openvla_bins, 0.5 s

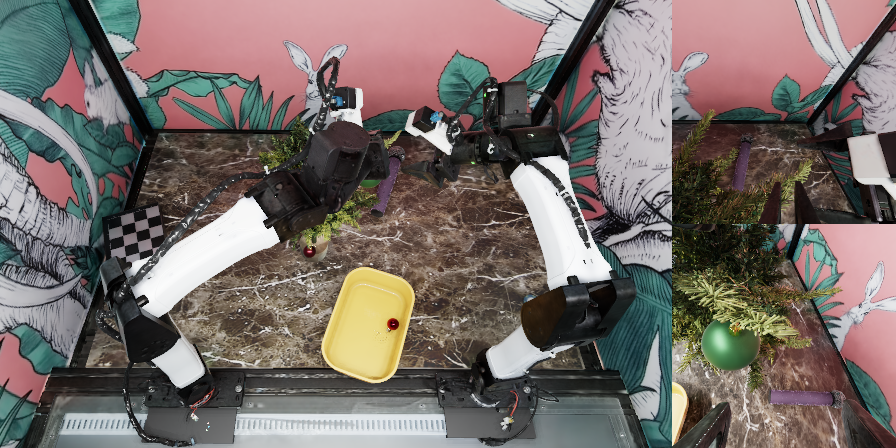R 149 -140 784, -75 -7 66, 29 -93 23, 79. L 68 -150 701, 45 -59 67, 86 7 -51, 10. Camera 924, 2 -53 -85

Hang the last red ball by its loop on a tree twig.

142 129 117 127 128 128 217 119 141 115 128 128 128 27
